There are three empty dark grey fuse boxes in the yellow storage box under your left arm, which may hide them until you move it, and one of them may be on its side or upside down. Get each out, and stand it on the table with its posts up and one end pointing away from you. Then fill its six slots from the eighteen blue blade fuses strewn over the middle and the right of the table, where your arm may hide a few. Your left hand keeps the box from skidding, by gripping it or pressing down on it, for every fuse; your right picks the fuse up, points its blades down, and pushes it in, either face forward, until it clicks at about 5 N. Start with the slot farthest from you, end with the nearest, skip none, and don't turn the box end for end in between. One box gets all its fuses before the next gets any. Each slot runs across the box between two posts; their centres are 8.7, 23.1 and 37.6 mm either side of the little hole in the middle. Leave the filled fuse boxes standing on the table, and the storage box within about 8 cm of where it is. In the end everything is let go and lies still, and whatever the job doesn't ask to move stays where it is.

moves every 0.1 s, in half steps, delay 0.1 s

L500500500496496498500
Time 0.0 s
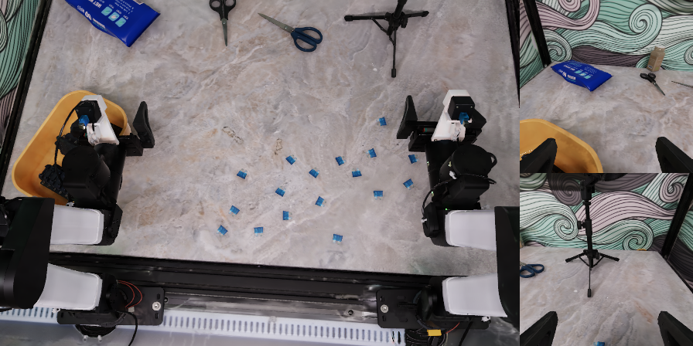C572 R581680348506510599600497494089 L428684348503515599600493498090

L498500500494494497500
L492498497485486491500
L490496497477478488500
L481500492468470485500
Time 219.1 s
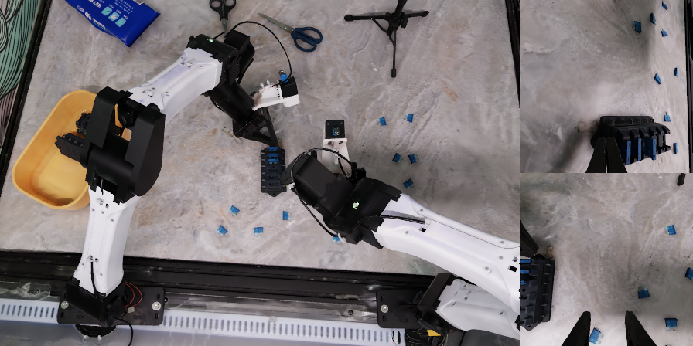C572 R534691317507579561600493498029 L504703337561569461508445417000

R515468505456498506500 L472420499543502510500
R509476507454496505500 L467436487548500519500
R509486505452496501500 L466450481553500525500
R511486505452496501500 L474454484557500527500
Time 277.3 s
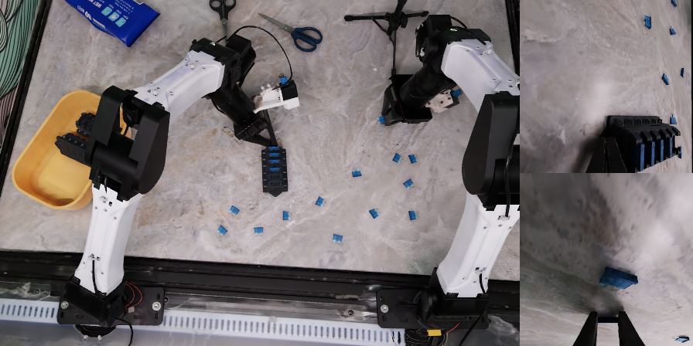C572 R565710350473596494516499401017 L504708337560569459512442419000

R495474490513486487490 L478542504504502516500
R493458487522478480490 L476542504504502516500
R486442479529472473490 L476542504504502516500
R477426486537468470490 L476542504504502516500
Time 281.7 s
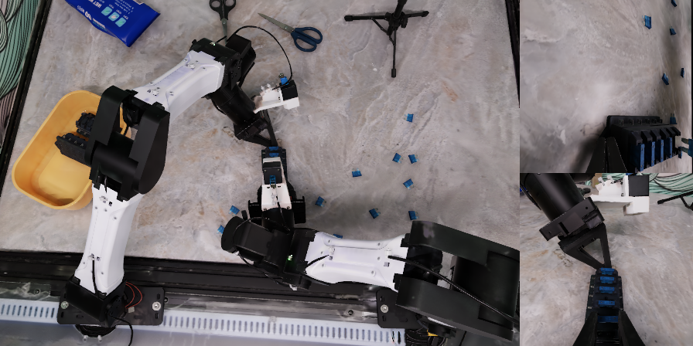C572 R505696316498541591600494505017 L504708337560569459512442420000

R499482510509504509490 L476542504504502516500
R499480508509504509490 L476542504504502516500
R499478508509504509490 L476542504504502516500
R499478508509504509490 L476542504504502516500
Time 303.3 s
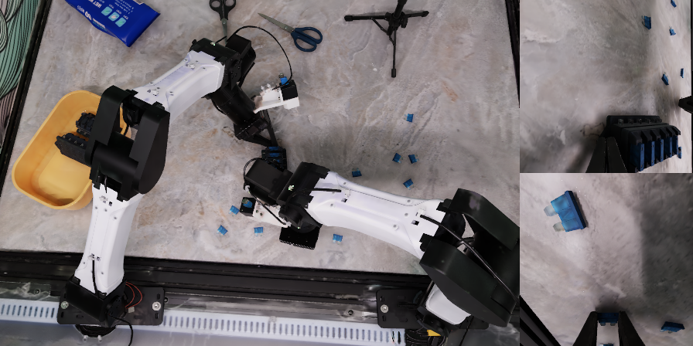C572 R518709291503600499526500597017 L504708337560569459512442420000

R490504503505504506500 L476542504504502516500
R492502503502502504490 L476542504504502516500
R494500501 L476542504504502516500
R494498501502502502504 L476542504504502516500
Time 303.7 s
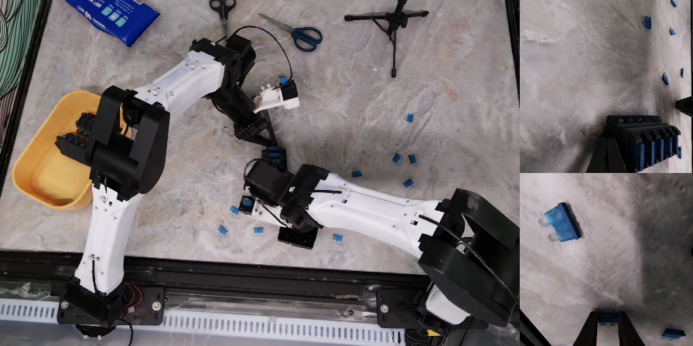C572 R517710292501600500527500596017 L504708337560569459512442420000

R494498501 L476542504504502516500
R496498500500502502532 L476542504504502516500
R498498500500500500531 L476542504504502516500
R498498502500500500518 L476542504504502516500
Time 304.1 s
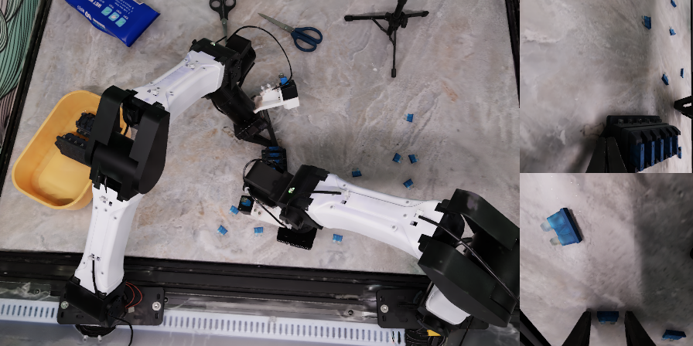C572 R517710292501600500528499596038 L504708337560569459512442420000

L476542504504502516500
L476542504504502516500
L476542504504502516500
R498488500 L476542504504502516500
R498480500 L476542504504502516500
R498470500 L476542504504502516500
R500466500 L476542504504502516500
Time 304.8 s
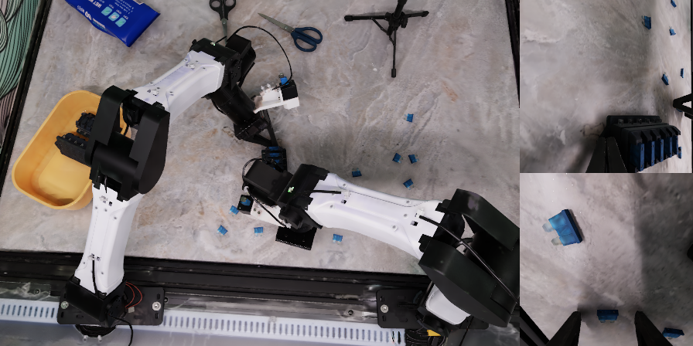C572 R516709292501600500528500596047 L504708337560569459512442420000

R502470500500504500500 L476542504504502516500
R502476500502506502500 L476542504504502516500
R502480500502508502500 L476542504504502516500
R500482500502510504500 L476542504504502516500
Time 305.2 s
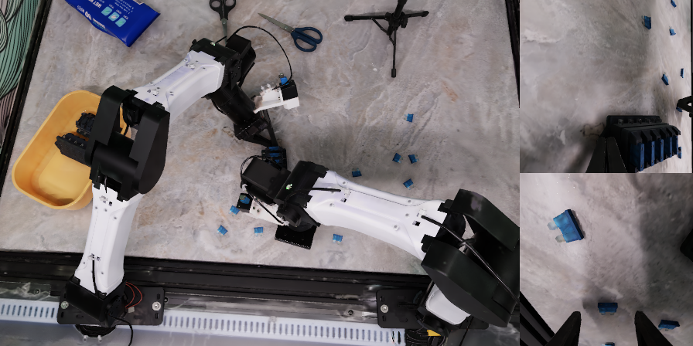C572 R517708292502600499529500596047 L504708337560569459512442420000

R498482500502506500500 L476542504504502516500
R496484502500504496500 L476542504504502516500
R492486503497498486495 L476542504504502516500
R492494503493496475495 L476542504504502516500
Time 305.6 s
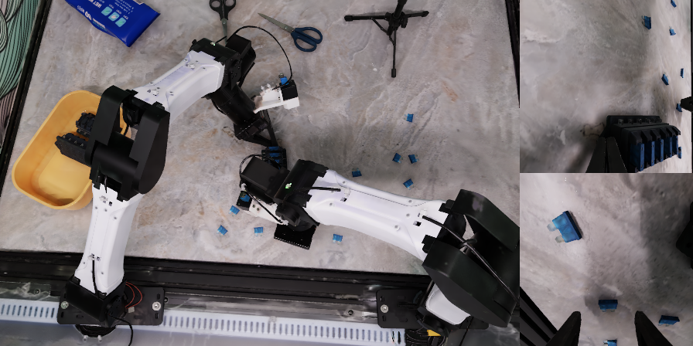C572 R516706292503600499532500595046 L504708337560569459512442420000

R500506500490494465492 L476542504504502516500
R510508495488492457495 L476542504504502516500
R518502494490494463495 L476542504504502516500
R520498494493496471500 L476542504504502516500
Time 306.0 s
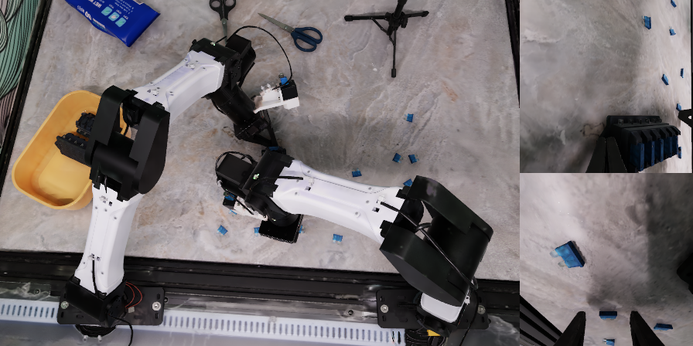C572 R512707293516599495529500596038 L504708337560569459512442420000

R523494492494498479500 L476542504504502516500
R521492494496498484500 L476542504504502516500
R518494496497498490500 L476542504504502516500
R516496496499498492500 L476542504504502516500
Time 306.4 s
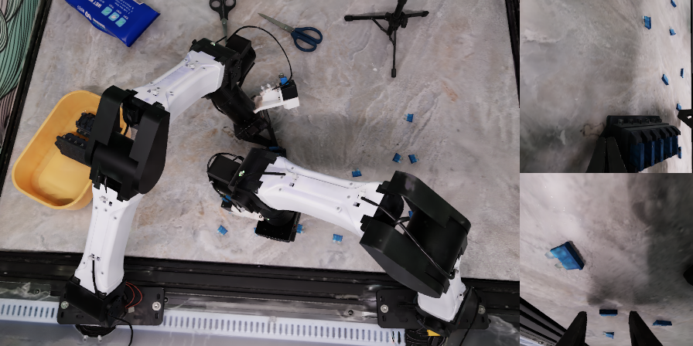C572 R513707293523597493529500596036 L504708337560569459512442420000

R514496497499498492500 L476542504504502516500
R510496497499498494500 L476542504504502516500
R506498497 L476542504504502516500
L476542504504502516500
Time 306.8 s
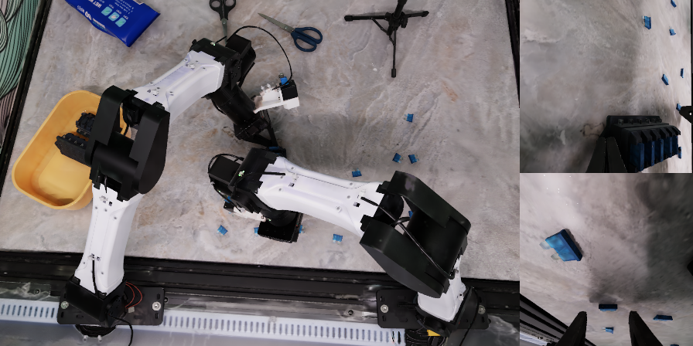C572 R514707292526596492528500596036 L504708337560569459512442420000

L476542504504502516500
L476542504504502516500
L476542504504502516500
R500502500 L476542504504502516500
R500504500 L476542504504502516500
R502510502 L476542504504502516500
R502514502 L476542504504502516500
R504518502 L476542504504502516500
R504520502 L476542504504502516500
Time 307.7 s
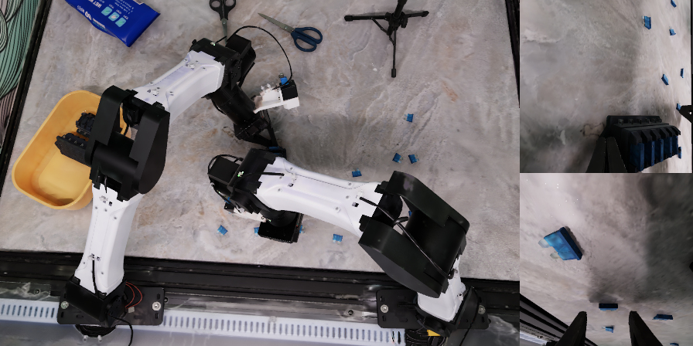C572 R514707292527596492528500596036 L504708337560569459512442420000

R504520500 L476542504504502516500
R504518500 L476542504504502516500
R502514502 L476542504504502516500
R502512502 L476542504504502516500
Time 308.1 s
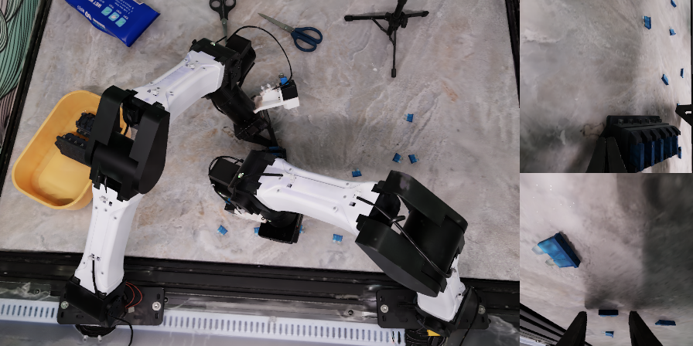C572 R515709292527596492528500596036 L504708337560569459512442420000

R504510500 L476542504504502516500
R504508500 L476542504504502516500
R504508500 L476542504504502516500
R502506502 L476542504504502516500
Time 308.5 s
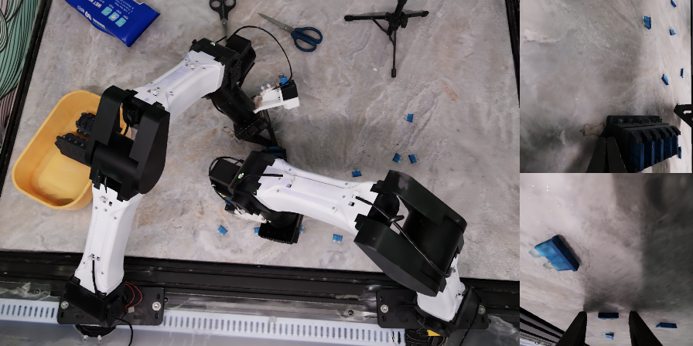C572 R515709292527596492528500596036 L504708337560569459512442420000

L476542504504502516500
L476542504504502516500
L476542504504502516500
L476542504504502516500
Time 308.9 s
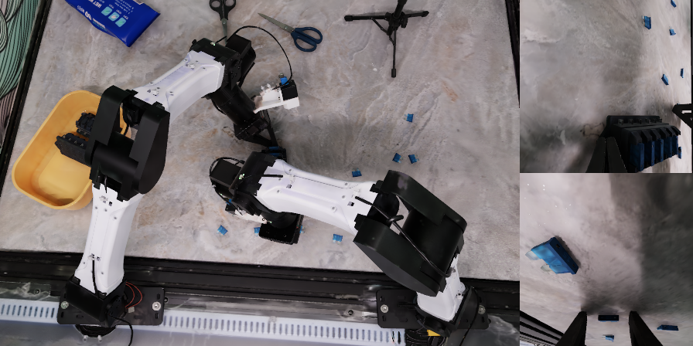C572 R515710292527596493528500596036 L504708337560569459512442420000

R500500500500498500471 L476542504504502516500
R500502500500498500471 L476542504504502516500
R500500496498498500486 L476542504504502516500
R500500496498500500491 L476542504504502516500
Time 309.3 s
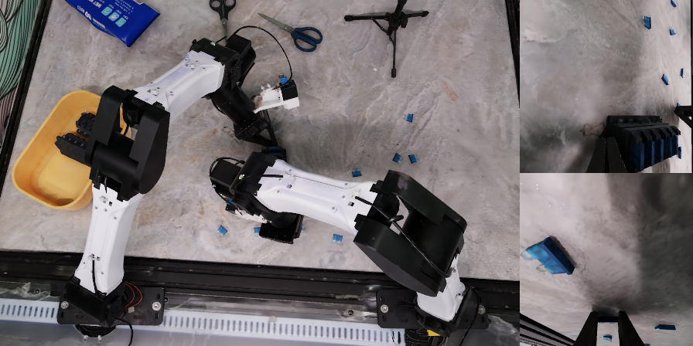C572 R515710293527596494527499596017 L504708337560569459512442420000

R500500498498500500491 L476542504504502516500
R500500498498500500491 L476542504504502516500
R500494498502502504490 L476542504504502516500
R500488498505506506490 L476542504504502516500
R498472500515514513490 L476542504504502516500
R498454502524522520490 L476542504504502516500
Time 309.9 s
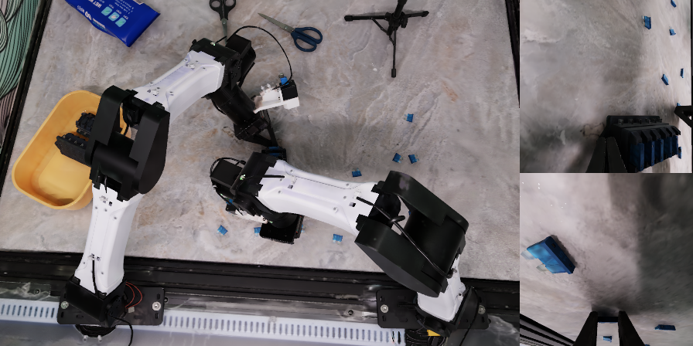C572 R515710293526596494527498596017 L504708337560569459512442420000

R495438507533528527490 L476542504504502516500
R483426514539532532490 L476542504504502516500
R478428518542534534490 L476542504504502516500
R480434522542538534490 L476542504504502516500
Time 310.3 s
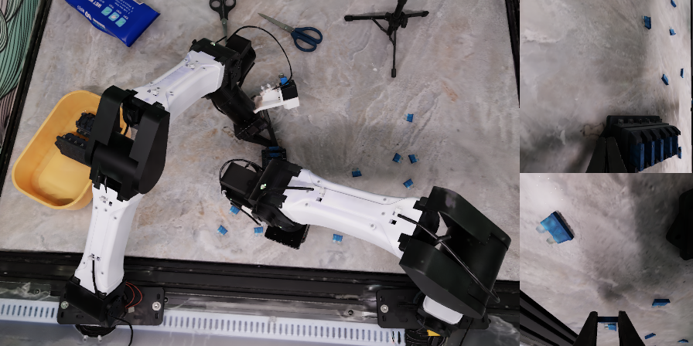C572 R516703292516599505538490592017 L504708337560569459512442420000

R482442524542538534490 L476542504504502516500
R482442526544540534490 L476542504504502516500
R479442530544538536490 L476542504504502516500
R477442532546538538490 L476542504504502516500
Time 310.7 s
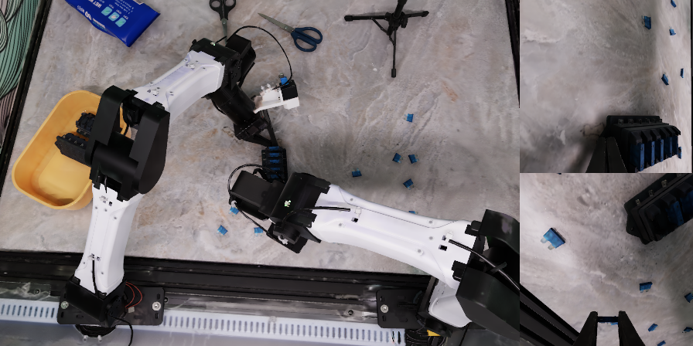C572 R515696293506598520553480582017 L504708337560569459512442420000

R475444537546540540490 L476542504504502516500
R475444537546540540490 L476542504504502516500
R474446539546540542490 L476542504504502516500
R474446541546540542490 L476542504504502516500
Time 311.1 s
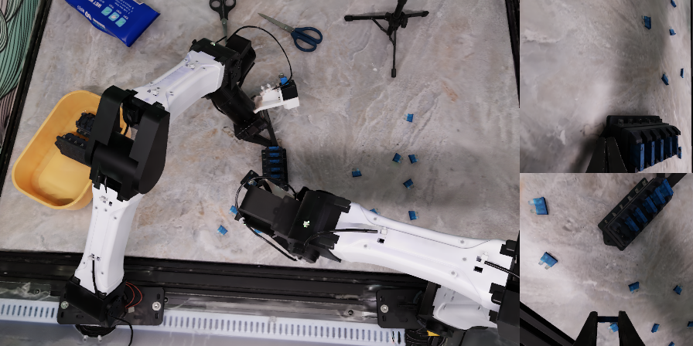C572 R514692296498592538567473569017 L504708337560569459512442420000

R474446543549540543490 L476542504504502516500
R472446543549542545490 L476542504504502516500
R472448543549542545490 L476542504504502516500
R472446545549542547490 L476542504504502516500
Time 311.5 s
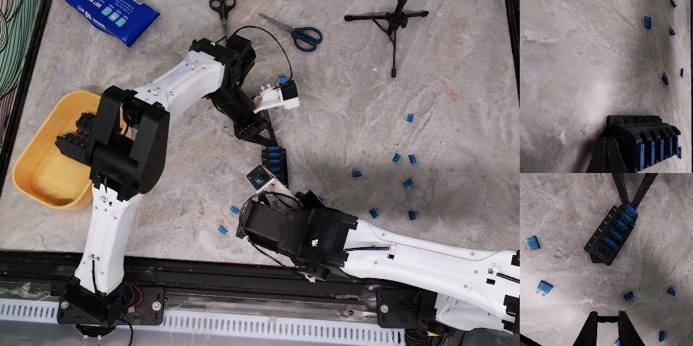C572 R513689299494583555580471553017 L504708337560569459512442420000

R474448545551540549490 L476542504504502516500
R474450545551540549490 L476542504504502516500
R474452543551540549490 L476542504504502516500
R472452543551540551490 L476542504504502516500
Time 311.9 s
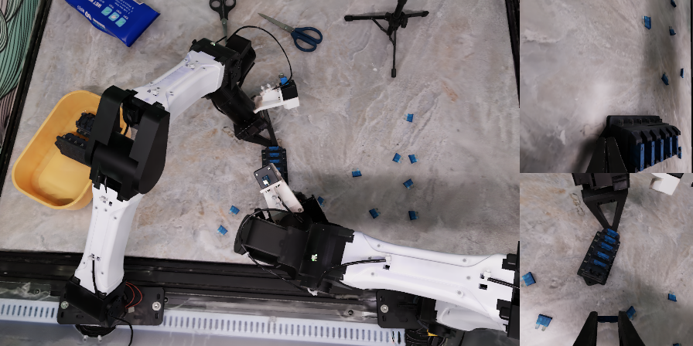C572 R511688303492569572590474535017 L504708337560569459512442420000

R474462541551540549490 L476542504504502516500
R478470538549540547490 L476542504504502516500
R479474536545536544490 L476542504504502516500
R483478536540532542490 L476542504504502516500
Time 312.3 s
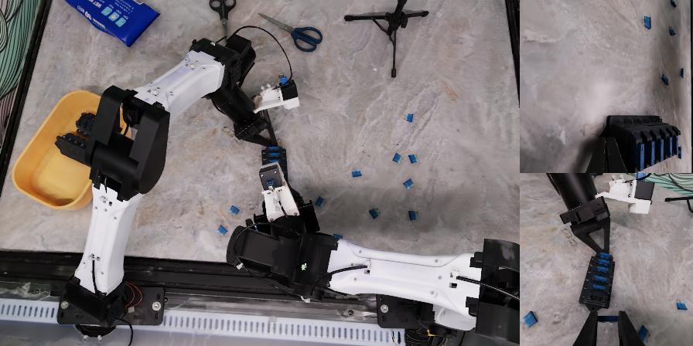C572 R508688307495553585597482517017 L504708337560569459512442420000

R487488531532524535490 L476542504504502516500
R489494529525518528490 L476542504504502516500
R490490523518512524490 L476542504504502516500
R490490521514510521490 L476542504504502516500
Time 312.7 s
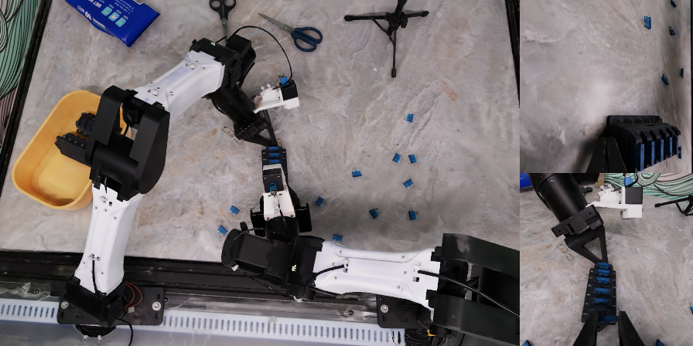C572 R507691310498543590599489508017 L504708337560569459512442420000

R492490519512508519490 L476542504504502516500
R494494521512508515490 L476542504504502516500
R498492518509508513490 L476542504504502516500
R498490516509506511490 L476542504504502516500
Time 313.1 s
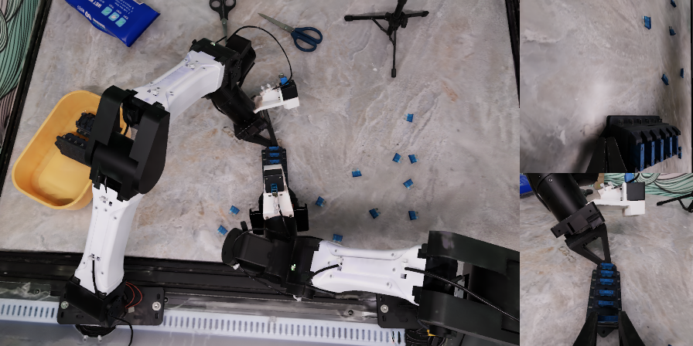C572 R506693311497542591600493506017 L504708337560569459512442420000

R497490514509506511490 L476542504504502516500
R497492514509506509490 L476542504504502516500
R497494512509506507490 L476542504504502516500
R497492512509506509490 L476542504504502516500
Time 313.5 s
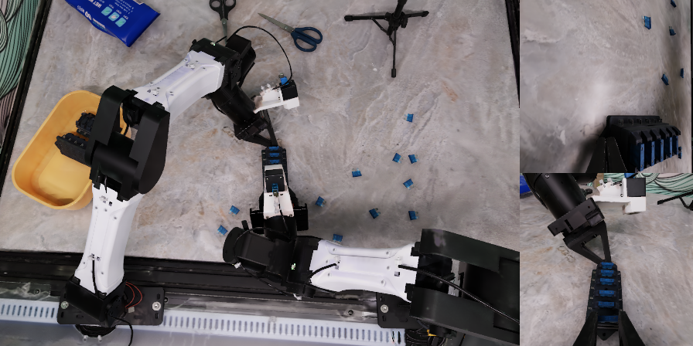C572 R506695312497541591600494506017 L504708337560569459512442420000

R499490512509506509490 L476542504504502516500
R499488512509506509490 L476542504504502516500
R499484512509506509490 L476542504504502516500
R499482512509506507490 L476542504504502516500
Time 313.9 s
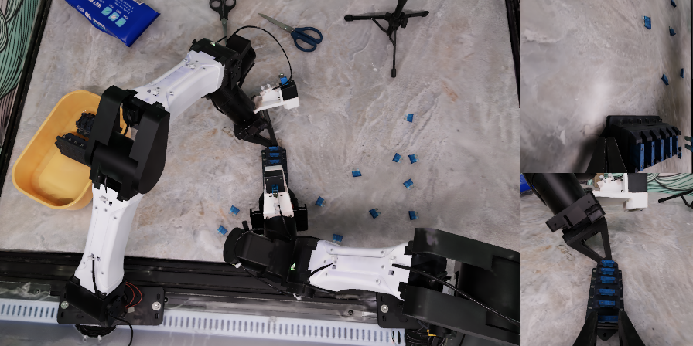C572 R506696312497541591600495506017 L504708337560569459512442420000

R499482512509506507490 L476542504504502516500
R499482512507506507490 L476542504504502516500
R499484510507506507490 L476542504504502516500
R499488506505504506490 L476542504504502516500
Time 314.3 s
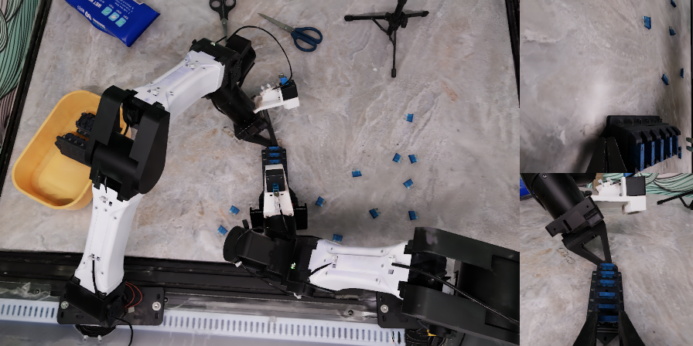C572 R506695313497540592600496505017 L504708337560569459512442420000

R496490502 L476542504504502516500
R496494500 L476542504504502516500
R496496500 L476542504504502516500
R496496500 L476542504504502516500
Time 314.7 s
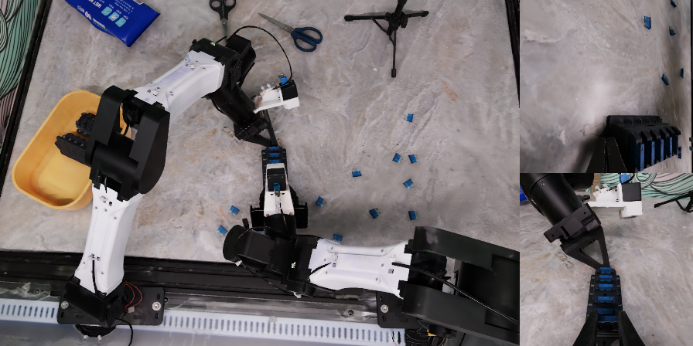C572 R506694314498538592600497504017 L504708337560569459512442420000

R496496500 L476542504504502516500
R496496500 L476542504504502516500
R496498500 L476542504504502516500
L476542504504502516500
L476542504504502516500
